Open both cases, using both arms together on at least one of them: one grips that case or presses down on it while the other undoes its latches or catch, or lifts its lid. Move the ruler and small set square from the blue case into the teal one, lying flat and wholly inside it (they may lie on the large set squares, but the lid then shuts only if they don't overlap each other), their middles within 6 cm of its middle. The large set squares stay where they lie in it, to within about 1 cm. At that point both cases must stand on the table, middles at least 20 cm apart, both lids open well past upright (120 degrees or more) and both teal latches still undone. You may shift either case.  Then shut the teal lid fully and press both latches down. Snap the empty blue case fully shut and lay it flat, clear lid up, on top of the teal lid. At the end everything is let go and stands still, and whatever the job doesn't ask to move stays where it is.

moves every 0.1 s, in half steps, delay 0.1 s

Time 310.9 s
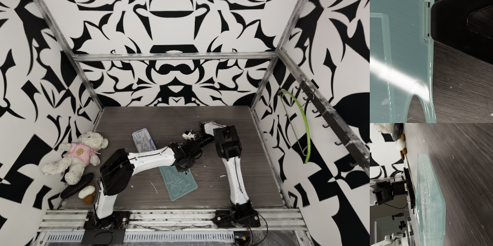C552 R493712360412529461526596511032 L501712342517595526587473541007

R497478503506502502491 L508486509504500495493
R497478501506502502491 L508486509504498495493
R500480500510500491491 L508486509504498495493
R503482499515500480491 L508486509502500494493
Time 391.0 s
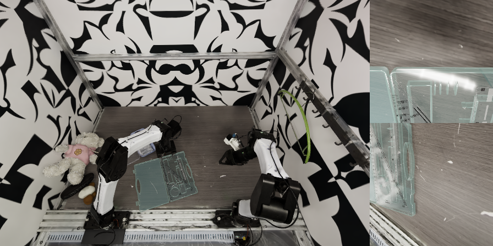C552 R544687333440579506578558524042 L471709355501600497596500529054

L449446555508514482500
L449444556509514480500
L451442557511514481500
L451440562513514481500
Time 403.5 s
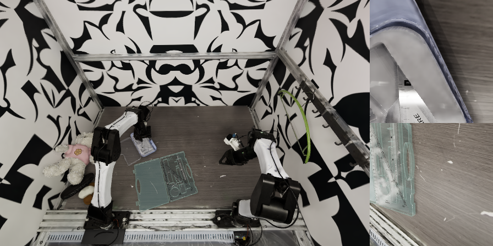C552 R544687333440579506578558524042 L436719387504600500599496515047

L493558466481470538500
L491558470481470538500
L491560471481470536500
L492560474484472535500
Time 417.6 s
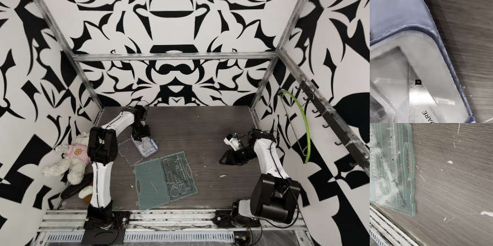C552 R544687333440579506578558524041 L436717388514599501597486521053

L501552484486502510500
L501556479484500509500
L499560478484500509500
L498564474482500509500
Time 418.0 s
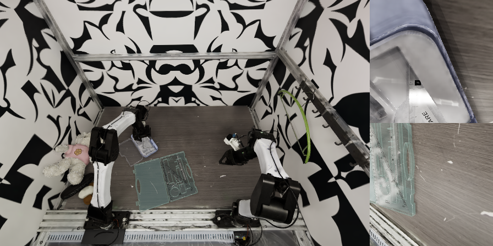C552 R544687333440579506578558524041 L436717387511599500597489520053

L497570472480500508500
L496574469478500507500
L498572470478500507500
L498572470478500507500
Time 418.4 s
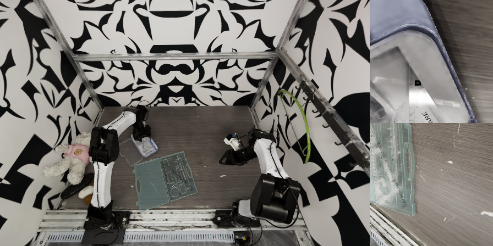C552 R544687333440579506578558524041 L436718387510599500597490520053

L498574470479500505495
L498574468480500504495
L500572468480500504495
L502572469480500502495
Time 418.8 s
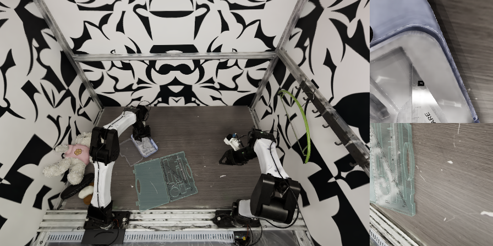C552 R544687333440579506578558524041 L435718387509600500598492520049

L502572469480500502495
L506572470481500500495
L507572468479500499495
L509572469479500499500
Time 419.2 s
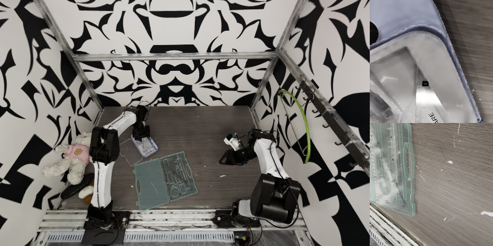C552 R544687333440579506578558524041 L435718387507600500598493520043

L509570469480500497500
L510570470480500497500
L510570470480500497500
L510570470480500497500
L510570470480500497500
L510570470480500497500
L510570470480500497500
L510570470480500497500
L510570470480500497500
L510570470480500497500
L510570470480500497500
L510570470480500497500
L501570466480500497505
L492568463480500497505
L490568463480500497500
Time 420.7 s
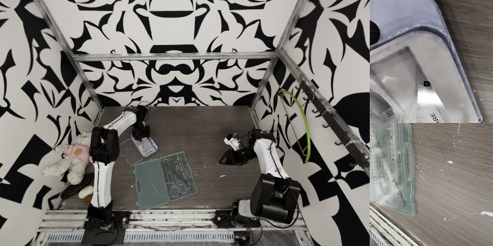C552 R544687333440579506578558524041 L435718387508600500598493520044

L494568462480502502505
L495570465478502503505
L497570465478502509500
L499572466476502513500
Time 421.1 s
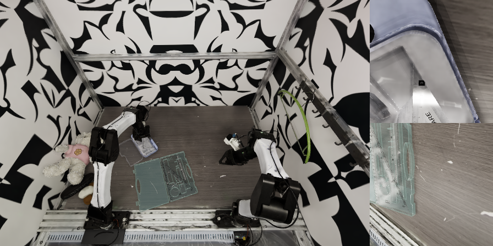C552 R544687333440579506578558524041 L435718387509600501598491520048

L500570468476502521500
L499570472475500529500
L502568475477500530500
L504564476478500528500
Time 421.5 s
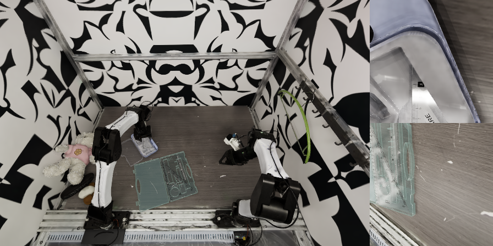C552 R544687333440579506578558524041 L435718387501600498598499519049

L504566476480500523500
L504566476481500517500
L504568476483500513495
L506568477484500509495
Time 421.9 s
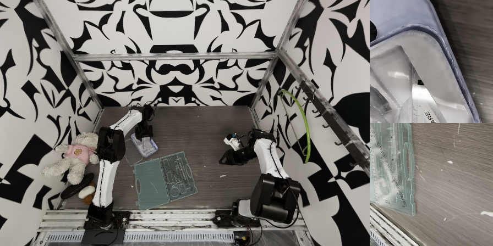C552 R544687333440579506578558524041 L436718387493600496598507519048

L505568479485500507500
L503568478485500507500
L503568478483500507500
L503568478483500507500
L503568478483500507500
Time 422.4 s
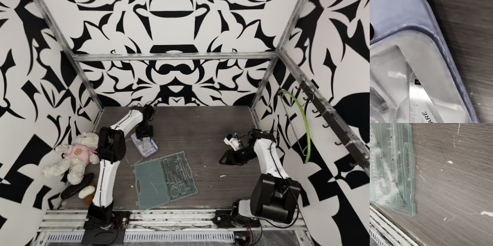C552 R544687333440579506578558524041 L436718388493600496598508520044

L503568478485500507500
L503568478485500507500
L503568478485500507500
L503568478485500507500
L503568478485500507500
L500570475485500501500
L496572473485500495500
L494574468486500487500
L495576466486500480500
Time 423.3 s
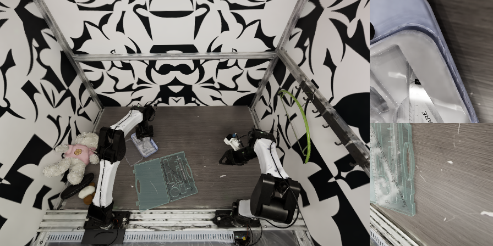C552 R544687333440579506578558524041 L436718388494600498598506520044

L493578466484502478500
L492578463484502480500
L492576461482504485500
L492574461480504491500
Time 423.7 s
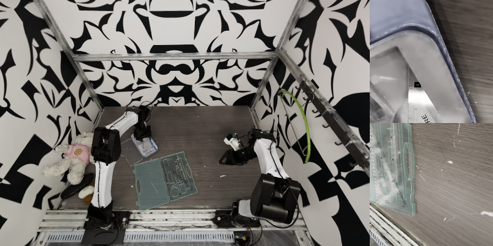C552 R544687333440579506578558524041 L436719387506600500598494521044

L492574461480504497500
L492572461478504501500
L492572461480504504500
L492572461479504505500
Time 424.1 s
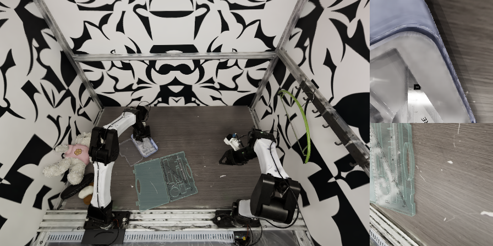C552 R544687333440579506578558524041 L436719387511599501597489521044

L492572461479504505495
L494572462479504505495
L492572461478504507495
L490572461478504507495
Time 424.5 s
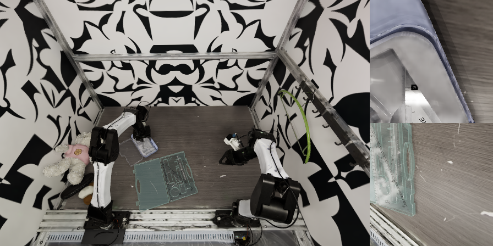C552 R544687333440579506578558524041 L436719388512599501597488521041

L490572461478502507495
L490572461478502507495
L490572463478502507500
L490572463478502507500
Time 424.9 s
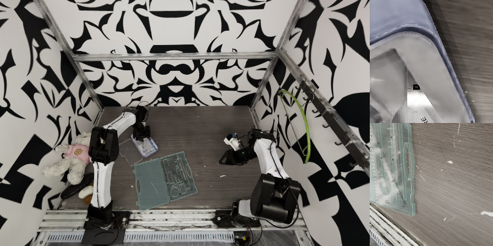C552 R544687333440579506578558524041 L436719387512599501597488521038

L490572463478502507500
L492572463478502507500
L492572463478502507500
L490572463478502507500
L488570462478500509500
L488568460479498512500
L490566461477494517500
L490566463478490522500
L493564464477484530500
L497562465478482535500
L501562466477478536500
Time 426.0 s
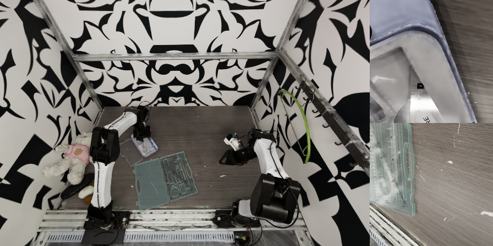C552 R544687333440579506578558524041 L436718387507600501597494524036

L503562467479476537500
L506562470479474537500
L508562471479472535500
L512564472481474531500
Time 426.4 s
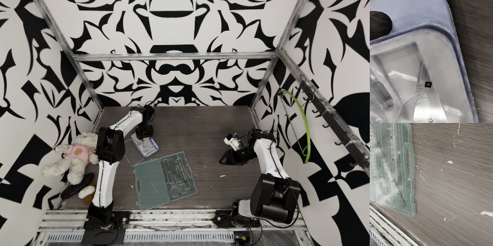C552 R544687333440579506578558524041 L436718388490600498594510534036

L514566473482474528500
L515566475483476524500
L519568477485478520500
L517570474485484514500
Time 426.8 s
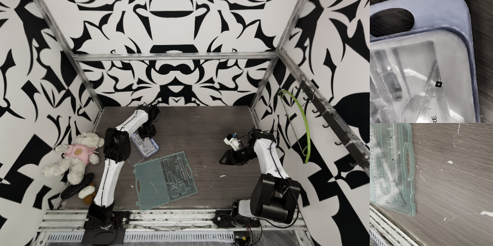C552 R544687333440579506578558524041 L436717388477597495587523543036

L517570474485490507500
L517572474484492503500
L519572477485494501500
L520572477485496499500
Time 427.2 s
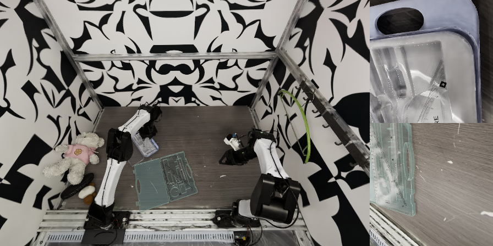C552 R544687333440579506578558524041 L436717388473596495585526547036

L520572477485496499500
L520572477485498499500
L519572477485498499500
L520572477485498499500
L520572477485498499500
L521574482485492499500
L522576484485488499500
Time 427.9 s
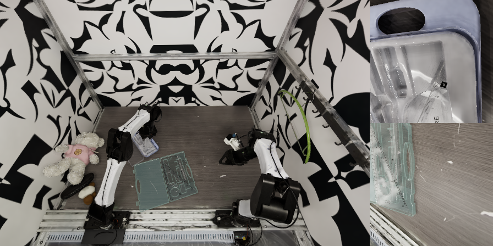C552 R544687333440579506578558524041 L436717388473596495584526547036

L522576484485484499500
L523576483485480499500
L524576481487478500500
L525576481490478499500
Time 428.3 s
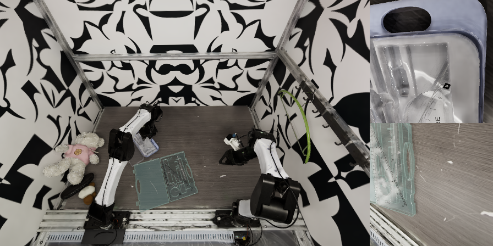C552 R544687333440579506578558524041 L436717388472596493581528551036

L526576479493480502500
L529576478494484506500
L529578476495486509500
L532578475496486511500
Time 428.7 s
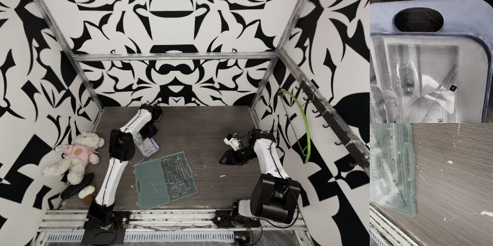C552 R544687333440579506578558524041 L436716388468595494576530558036

L532580475496488511500
L533580473495488509500
L533582473494490506500
L535582472493490502500
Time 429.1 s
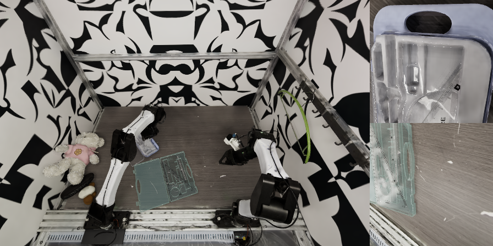C552 R544687333440579506578558524041 L436716388460592497571533562036

L535582472491492497500
L535582472489492494500
L535584472486494491500
L535584472484494490500
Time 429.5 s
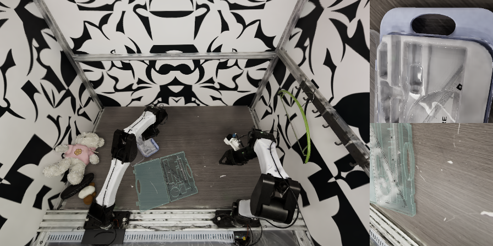C552 R544687333440579506578558524041 L436716388456590499569534564036

L535584472484496490500
L535582472484496490500
L535584472484496490500
L535584472485496488500
L535584472485496488500
L535584472485496488500
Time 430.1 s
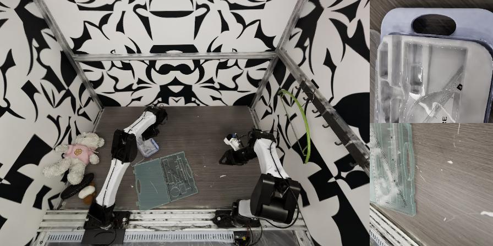C552 R544687333440579506578558524041 L436716388456590500569533565035

L535584472482496490500
L535582472482496490500
L525560483489498490500
L516536495493498489500
L511520498496500492500
L508504501499500496500
L509494503501500496500
L507484504503502497500
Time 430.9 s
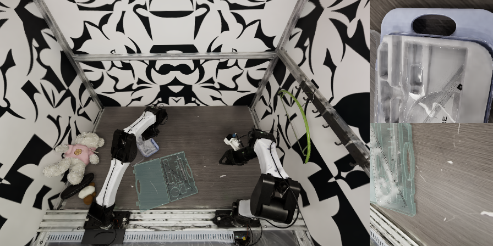C552 R544687333440579506578558524041 L436716388456590500569533565035

L506472502
L503462499
L503462492505504485500
L501468484508506471500
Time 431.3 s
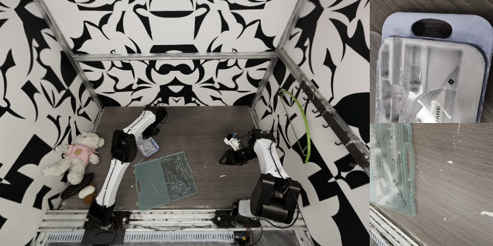C552 R544687333440579506578558524041 L437713389458591502569530565035

L503478478510508459500
L508474496519508451500
L513478511525508447500
L518486510525510447500
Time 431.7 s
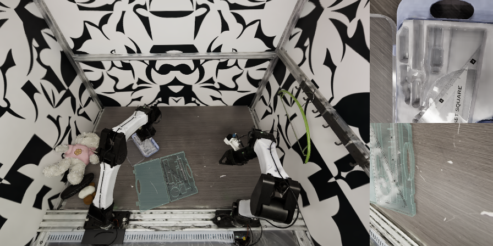C552 R544687333440579506578558524041 L435710383473596504574518565035

L523490508525512447500
L523490508525512447500
L520486509527514446495
L520484509529514447495
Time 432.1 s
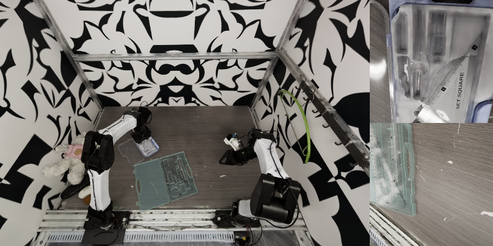C552 R544687333440579506578558524041 L434710380496599511576496564035

L518484508531512447500
L519484511533512448500
L518484510535512448500
L516484510538512450500
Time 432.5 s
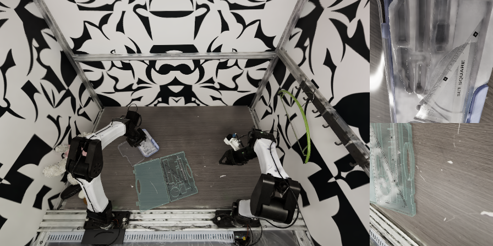C552 R544687333440579506578558524041 L434710377519596520573472562031

L516482510538512452500
L517478512538512456500
L519474519536512462500
L517476519536512464500
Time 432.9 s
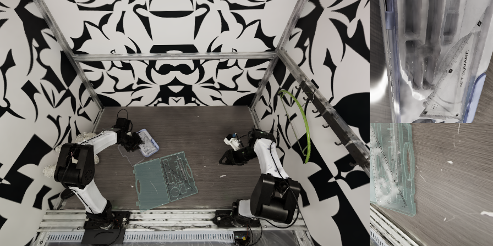C552 R544687333440579506578558524041 L433712374538587530566452558031

L514476515535510466500
L509476510535510466500
L511474512530510474500
L515468518525510481500
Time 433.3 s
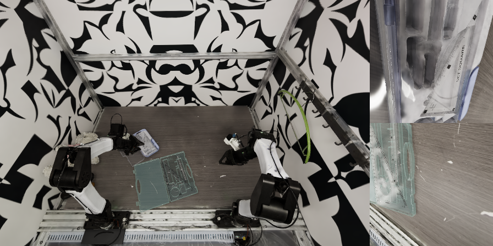C552 R544687333440579506578558524041 L432713372550578537558438553031

L516468522521508488500
L513474517517508493500
L509478511515506494500
L509480511515506494500
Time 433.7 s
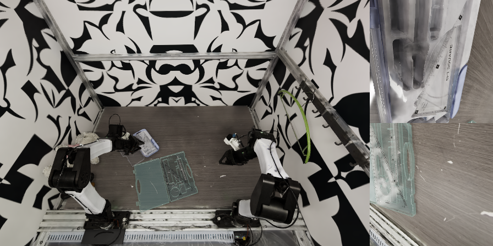C552 R544687333440579506578558524041 L433711373554574540556433549031

L509480510512506496500
L508480509512506496500
L508482509512506496500
L508482509512506496500
L508482509512506496500
L508482509512506496500
L508482509512506496500
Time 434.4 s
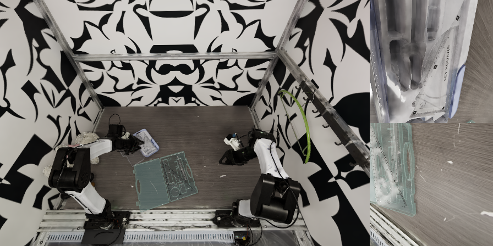C552 R544687333440579506578558524041 L433711374555574540555432549031

L506484506510504497500
L503488503507504498500
L502496501
hold
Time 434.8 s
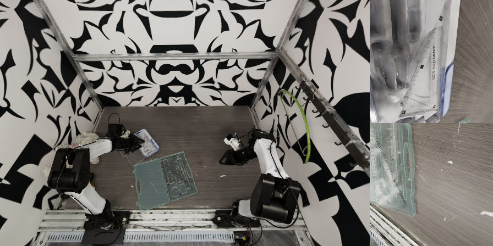C552 R544687333440579506578558524041 L434709375556571542555430545031

hold
hold
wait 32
L503500510494508511509
L506500519490516522509
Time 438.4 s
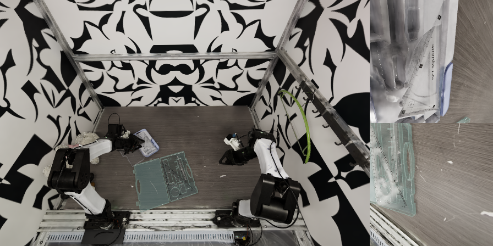C552 R544687333440579506578558524041 L434709375557571542556429544033

L507500530487524531506
L507502528483528538500
L510512514477532541500
L509520505472532543500
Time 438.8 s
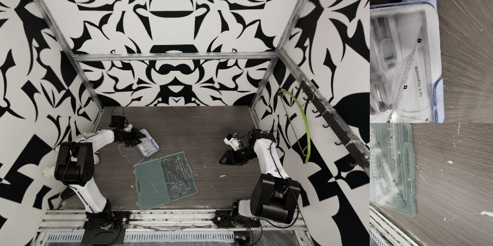C552 R544687333440579506578558524041 L435706383552578535568437539039

L506522500472532545500
L503522497471532547500
L502520494471532547500
L500518494471532547500
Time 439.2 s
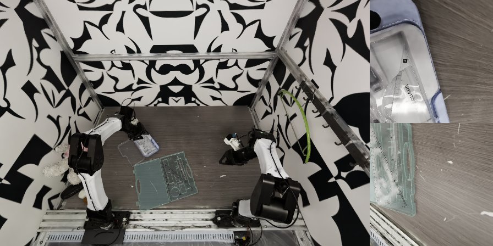C552 R544687333440579506578558524041 L437707388541589521583454531039

L496528486474524540500
L493534477477518530500
L491536470480512523500
L493530478483508518500
